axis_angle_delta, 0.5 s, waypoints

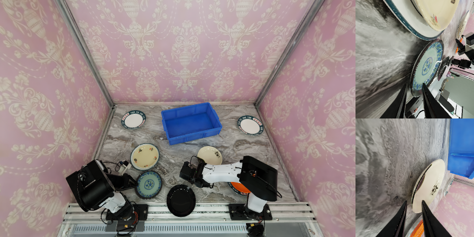R 215 -108 26, 61 -32 -72, 66 -30 69, 30. L 123 288 27, 4 -70 -71, 6 -71 70, 30. Camera -115 51 893, 63 0 -78, 0 -100 0

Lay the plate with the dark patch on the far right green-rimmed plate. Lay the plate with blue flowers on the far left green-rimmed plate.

right position: 0.6 -0.3 -1.4; rotation: 0.14 -0.05 0.99 0.7; gripper: 0.0
left position: 0.7 -0.4 -1.5; rotation: 0.79 0.17 0.59 1.4; gripper: 0.0
